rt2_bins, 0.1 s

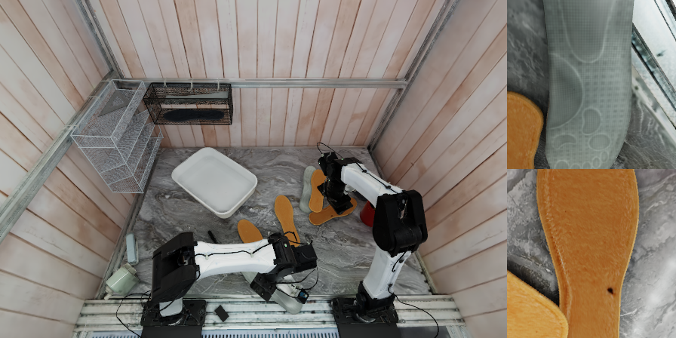R 355 -268 92, 6 -18 -98, -92 -40 2, 89. L 82 0 94, 6 7 -100, -80 60 -1, 92. Camera -122 49 892, 64 0 -77, -1 -100 0

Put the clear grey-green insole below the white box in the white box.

0 128 128 128 128 128 128 20 127 128 127 129 128 126 9
